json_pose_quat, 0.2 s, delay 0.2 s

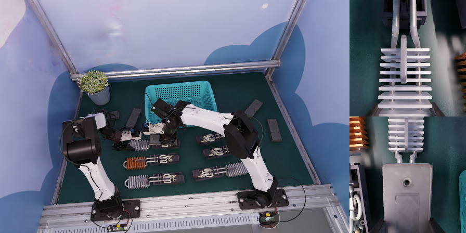R 281 93 84, 5 32 -95, 100 -9 2, 45. L 294 247 22, -4 -60 -80, -100 9 -2, 52. Camera -193 48 936, 57 -1 -82, -7 -100 -3
{"right": {"position": [0.281, 0.093, 0.084], "rotation": [0.105, -0.726, -0.668, -0.127], "gripper": 0.045}, "left": {"position": [0.294, 0.247, 0.022], "rotation": [0.228, 0.638, -0.702, 0.220], "gripper": 0.052}}

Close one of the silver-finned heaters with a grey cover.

{"right": {"position": [0.279, 0.090, 0.075], "rotation": [0.102, -0.730, -0.665, -0.120], "gripper": 0.030}, "left": {"gripper": 0.036}}
